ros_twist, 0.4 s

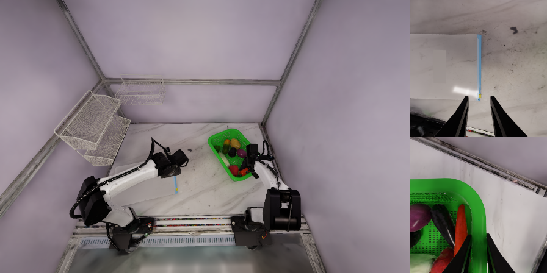R 260 -375 105, 22 -40 -89, -90 -44 -2, 23. L 246 120 152, 40 11 -91, 24 -97 -1, 33. Camera -122 -47 911, 63 -3 -78, -2 -100 2

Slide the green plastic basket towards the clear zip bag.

right_twist: {linear: {x: -0.113, y: 0.015, z: 0.001}, angular: {x: 0.00, y: 0.01, z: -0.52}}
right_gripper: {position: 0.012}
left_twist: {linear: {x: 0.000, y: 0.000, z: 0.000}, angular: {x: 0.00, y: 0.00, z: 0.00}}
left_gripper: {position: 0.032}
